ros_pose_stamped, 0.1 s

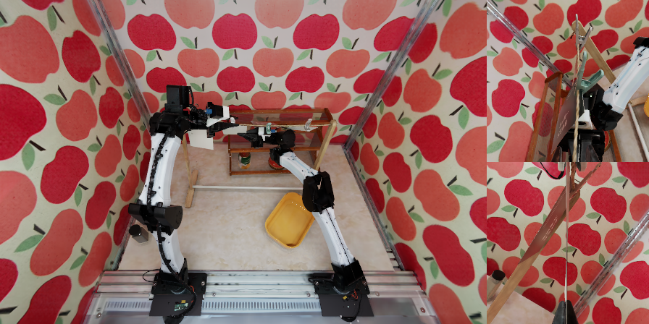R 482 77 331, -15 95 28, 82 -4 57, 1. L 392 96 467, 21 -96 -19, -80 -6 -60, 15. Camera -122 69 882, 64 0 -77, 0 -100 1
right_pose: {position: {x: 0.4817, y: 0.0773, z: 0.3310}, orientation: {x: -0.229, y: -0.554, z: -0.684, w: 0.415}}
right_gripper: {position: 0.0012}
left_pose: {position: {x: 0.3924, y: 0.0959, z: 0.4666}, orientation: {x: 0.412, y: -0.652, z: 0.599, w: 0.217}}
left_gripper: {position: 0.0154}

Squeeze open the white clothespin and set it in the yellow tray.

right_pose: {position: {x: 0.4804, y: 0.0785, z: 0.3162}, orientation: {x: -0.229, y: -0.561, z: -0.677, w: 0.418}}
right_gripper: {position: 0.0000}
left_pose: {position: {x: 0.3809, y: 0.0983, z: 0.4804}, orientation: {x: 0.416, y: -0.647, z: 0.602, w: 0.214}}
left_gripper: {position: 0.0093}
